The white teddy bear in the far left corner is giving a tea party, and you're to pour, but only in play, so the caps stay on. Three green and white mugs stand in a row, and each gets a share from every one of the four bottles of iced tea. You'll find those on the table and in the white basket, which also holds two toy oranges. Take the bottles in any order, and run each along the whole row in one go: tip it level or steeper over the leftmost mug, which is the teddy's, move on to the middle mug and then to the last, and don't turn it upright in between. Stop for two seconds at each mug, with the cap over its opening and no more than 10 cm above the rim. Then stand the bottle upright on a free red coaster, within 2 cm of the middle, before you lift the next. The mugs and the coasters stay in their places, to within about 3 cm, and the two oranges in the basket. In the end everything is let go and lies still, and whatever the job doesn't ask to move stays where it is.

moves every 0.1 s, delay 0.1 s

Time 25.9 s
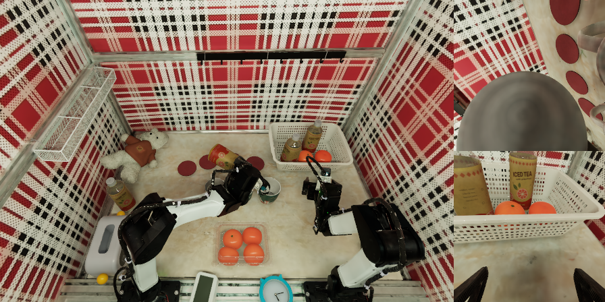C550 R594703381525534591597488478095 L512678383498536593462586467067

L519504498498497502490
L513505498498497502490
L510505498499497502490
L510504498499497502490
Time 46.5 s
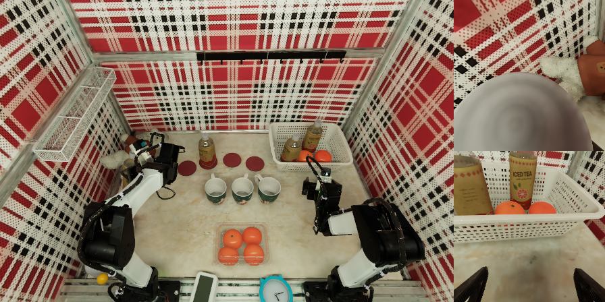C550 R594703381525534591597488478095 L411671374412530537547545576073

L528484503483512518490
L528488502482512518490
L528491501482512517490
L528491500483511517490
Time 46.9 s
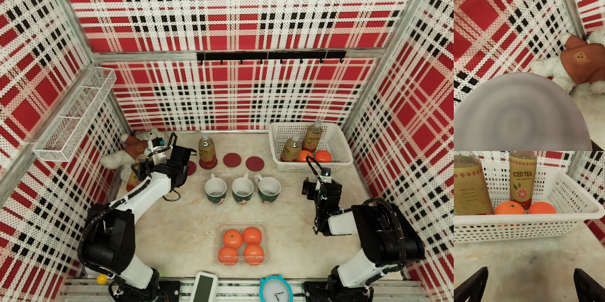C550 R594703381525534591597488478095 L421670375416527547552565556073

L527491500483511517490
L527493500483512517490
L527495499483512518490
L527495499484512517490
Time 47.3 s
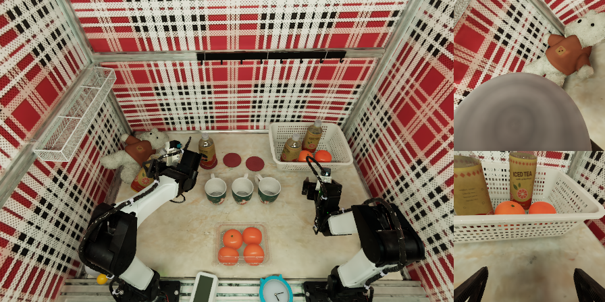C550 R594703381525534591597488478095 L431671376421526555549580534073

L528494500485512517490
L528494500485512517490
L527496500485513517490
L527498500485513517490
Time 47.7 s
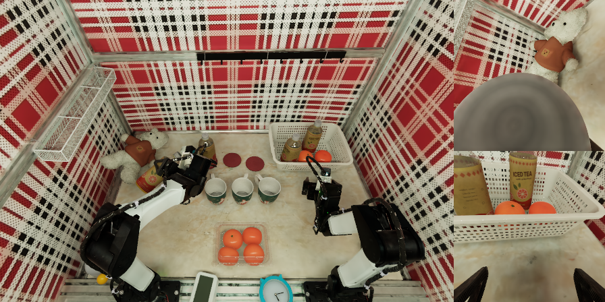C550 R594703381525534591597488478095 L439672376426525562542590513073

L527500500485514516490
L528500501485514515490
L529503502484515514490
L529505502484516514490
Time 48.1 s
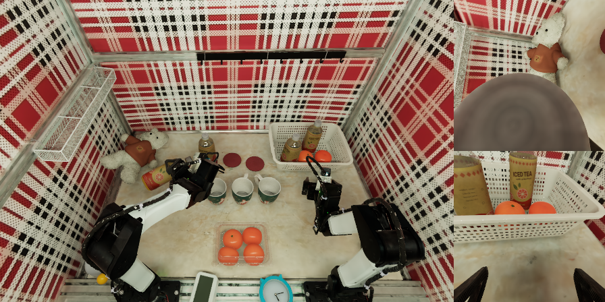C550 R594703381525534591597488478095 L448674375433526570527596489073

L530508502484516514490
L530509502484517514490
L531510502484517515490
L529511502485516514490
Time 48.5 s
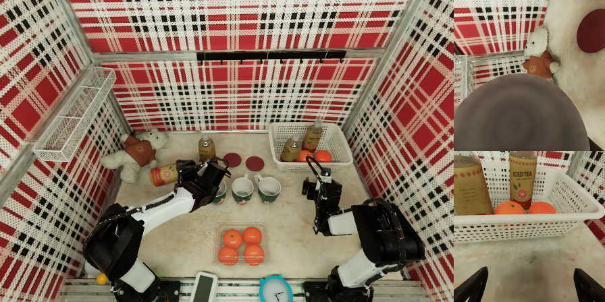C550 R594703381525534591597488478095 L457676375442531576511595470073

L522509502489512511490
L519509502490510510490
L517509503491509509490
L518509502492509509490
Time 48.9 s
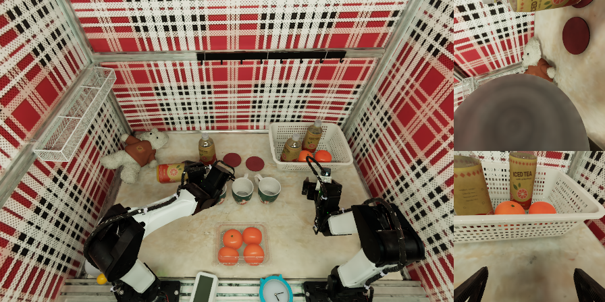C550 R594703381525534591597488478095 L462678375448534579497591459073

L517508502493508508490
L514506502495506506490
L513506503496505505490
L513506503496505505490
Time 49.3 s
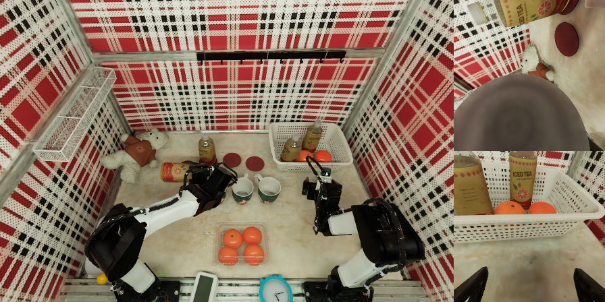C550 R594703381525534591597488478095 L464679374452536580489588453073

L515506503496506506490
L514505503497506505490
L511503503498504503490
L508502503
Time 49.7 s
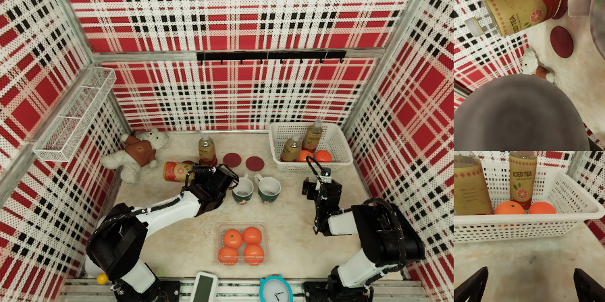C550 R594703381525534591597488478095 L467680374454538581483585450073

L507502503
L507501503
L506501503
L506500503
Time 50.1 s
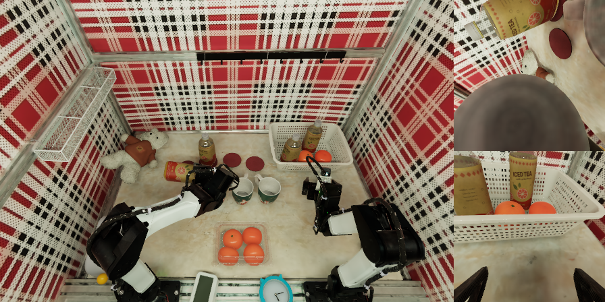C550 R594703381525534591597488478095 L467681374455539581481584449073

L504497503
L503495503
L502494503
L501495502
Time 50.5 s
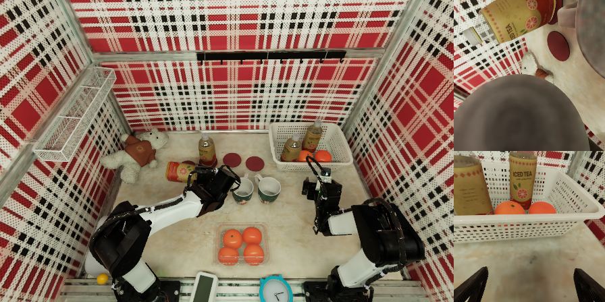C550 R594703381525534591597488478095 L468681375456538581481584450073

L499497501
hold
hold
hold
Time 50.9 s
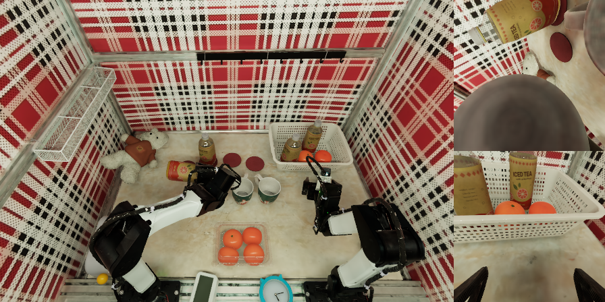C550 R594703381525534591597488478095 L469681375456538581482585450073

hold
hold
hold
hold
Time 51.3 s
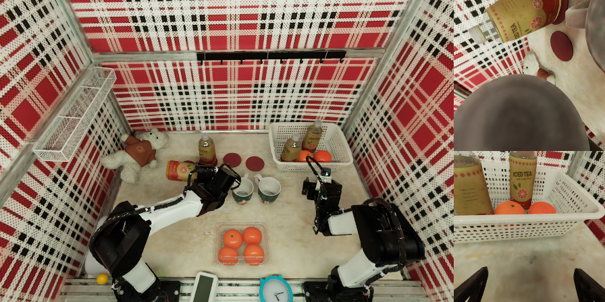C550 R594703381525534591597488478095 L469681375455537581482585451073

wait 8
L509499500500502501490
L518498502500504501490
L531497504500506500490
L539496505500508500490
L542497505500509500490
L542499504499509501490
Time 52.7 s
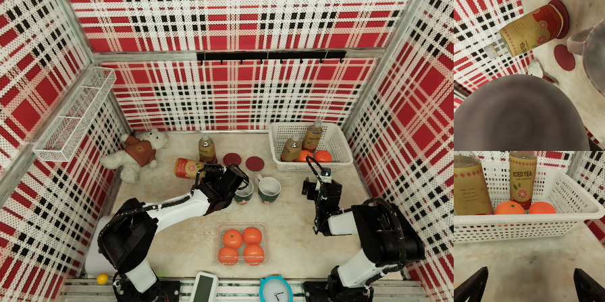C550 R594703381525534591597488478095 L480679377461537585478585453073

L540501504499509501490
L540502505499509500490
L533503504499507500490
L528503504499506499490
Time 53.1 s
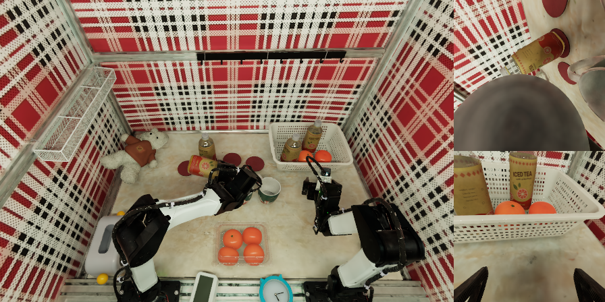C550 R594703381525534591597488478095 L491680378468536587473585455073

L518502502499505499490
L510501501499504499490
L506501501499503499490
L506502500499502498490
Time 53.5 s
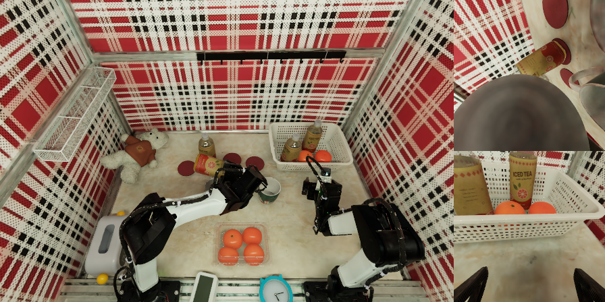C550 R594703381525534591597488478095 L495680378469536588471585456073

L505502500499502498490
L505502500499502498490
L505502500499502498490
L504502500
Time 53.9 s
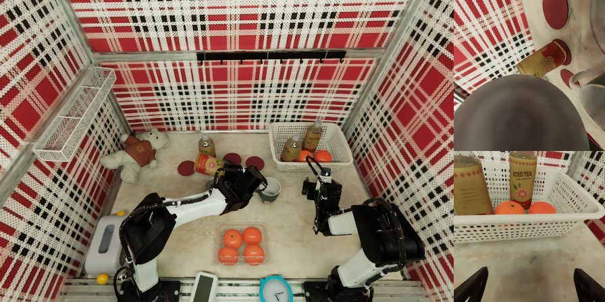C550 R594703381525534591597488478095 L495680378470536588471585455073

L503501500
L502501500
hold
hold
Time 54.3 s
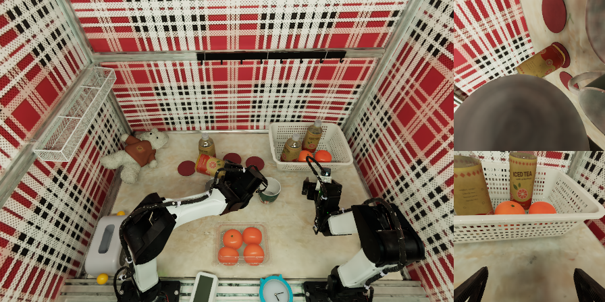C550 R594703381525534591597488478095 L496680378472537588472585455073

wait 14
L510498501500502500490
L519497503500504500490
L532496505500506500490
L539496505500508501490
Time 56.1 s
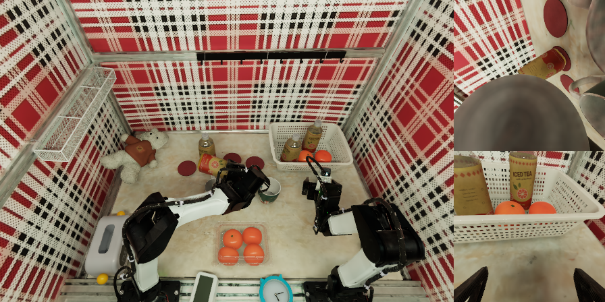C550 R594703381525534591597488478095 L501680379474537589472586457073

L543497505499510501490
L540499505499510502490
L529499504499508502490
L524500504499506502490
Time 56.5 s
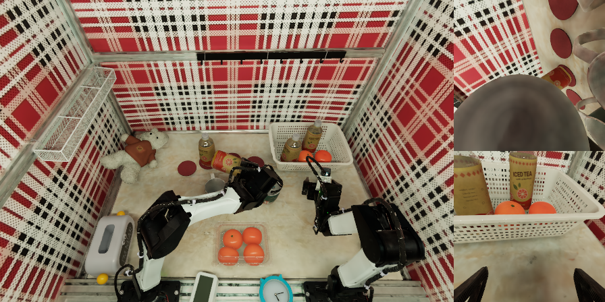C550 R594703381525534591597488478095 L512680380481536591469586459073

L521500504499506501490
L520500504499505501490
L518500502499505501490
L514500502499505501490
